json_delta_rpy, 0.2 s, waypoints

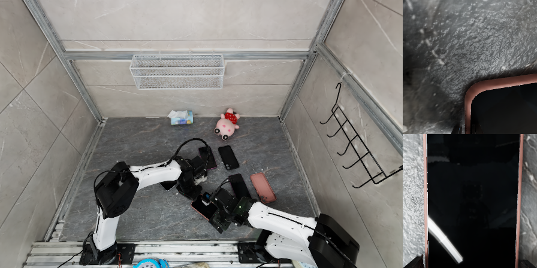R 135 -135 26, 21 27 -94, 78 -62 0, 73. L 216 -24 20, -18 -20 -96, -58 -77 27, 11. Camera -117 -57 888, 64 -1 -77, -1 -100 0

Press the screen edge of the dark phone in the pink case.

{"right": {"position": {"x": -16.0, "y": -19.7, "z": -16.2}, "rotation": {"roll": -4.6, "pitch": 3.5, "yaw": -0.2}}, "left": {"position": {"x": -9.9, "y": 17.4, "z": -22.7}, "rotation": {"roll": 5.1, "pitch": 2.0, "yaw": -0.4}}}
